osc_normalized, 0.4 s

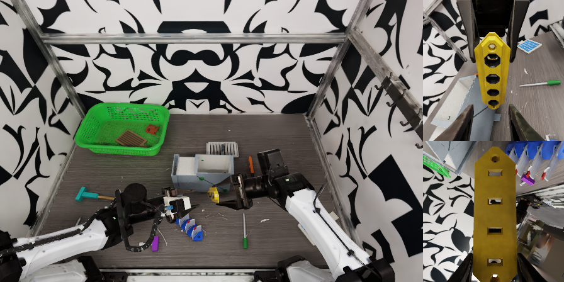R 202 -87 229, 1 91 -41, -86 -20 -47, 46. L 204 -13 197, 33 -92 -19, -85 -21 -49, 39. Camera -108 -57 884, 62 -1 -79, -1 -100 1

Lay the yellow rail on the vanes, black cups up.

[-0.004, 0.005, -0.004, 0.008, 0.014, 0.002, 1.00, 0.000, 0.000, 0.000, 0.000, 0.000, 0.000, 0.16]
